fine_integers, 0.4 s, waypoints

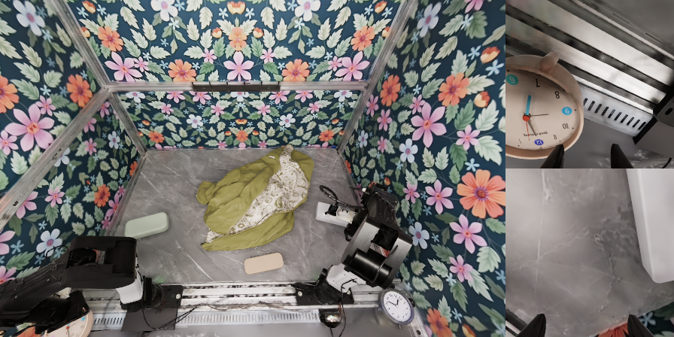R 195 -444 70, -3 1 -100, 81 -59 -3, 64. L -52 488 81, 1 -1 -100, 44 -90 1, 34. Camera -121 -42 857, 64 -2 -77, -2 -100 0
19550,-44394,7012,-27784,-14210,282,6442,-5154,48848,8066,30490,7098,55,3393

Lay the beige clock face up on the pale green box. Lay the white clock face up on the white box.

13621,-45626,7278,-29255,-11269,157,5030,-5778,49064,7155,30641,6560,-86,3290
